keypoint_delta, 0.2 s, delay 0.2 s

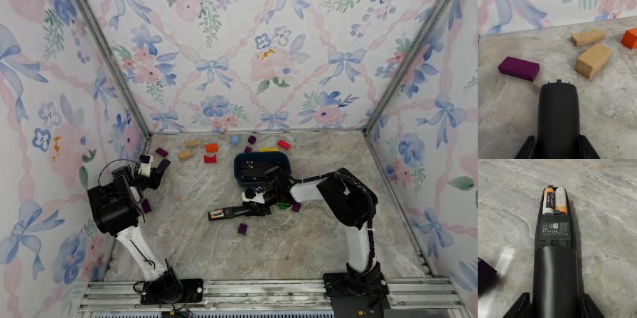R 11 863 403, -85 50 -15, -18 0 98, 39. L -383 839 578, 29 42 86, 95 -2 -31, 37. Camera 882, -2 80 61, 100 2 0

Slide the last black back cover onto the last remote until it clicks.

R500500500493500538507500462 L530485468518501477594500464
